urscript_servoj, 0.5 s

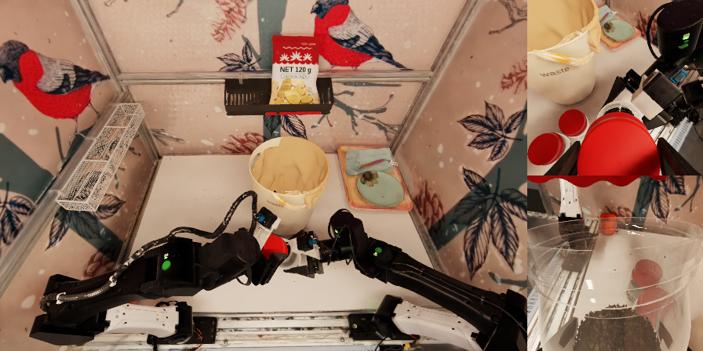R joints 46 58 37 -8 -39 -28, 142 -9 215, 2 92 -38, 99 3 13, 69. L joints -79 60 77 -56 -21 -25, 118 42 332, 49 -62 -61, -72 -68 11, 65. Camera -121 60 889, 64 -1 -77, -2 -100 0
servoj([0.7984, 1.0153, 0.6506, -0.1335, -0.6840, -0.4858]) # right
rq_move(68) # right
servoj([-1.3727, 1.0387, 1.3392, -0.9861, -0.3715, -0.4388]) # left
rq_move(79) # left

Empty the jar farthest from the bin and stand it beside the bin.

servoj([0.7914, 1.0135, 0.6586, -0.1441, -0.6840, -0.4885]) # right
rq_move(178) # right
servoj([-1.2539, 1.0135, 1.3304, -0.9978, -0.3334, -0.3860]) # left
rq_move(191) # left
